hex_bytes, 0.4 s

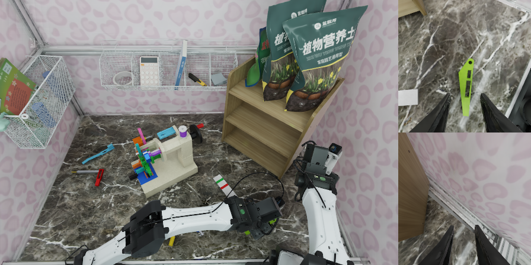R 426 693 383, 68 62 39, 62 -20 -76, 37. L 209 826 276, 44 86 24, 48 0 -88, 50. Camera 879, -1 77 64, 100 1 0

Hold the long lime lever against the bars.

8008008008008008009CB7E080E90180E7D680876E
